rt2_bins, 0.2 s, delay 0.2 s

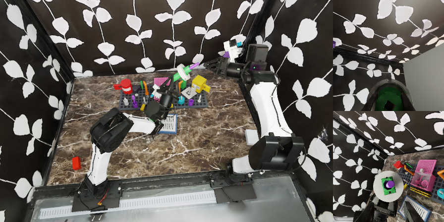R 376 -213 374, 59 76 -26, 38 -55 -75, 37. L 403 -73 286, 81 -41 41, -10 61 79, 28. Camera -160 3 880, 55 -4 -84, -9 -100 -1

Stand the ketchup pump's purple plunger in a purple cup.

0 135 137 125 128 128 126 150 128 128 128 128 128 128 255
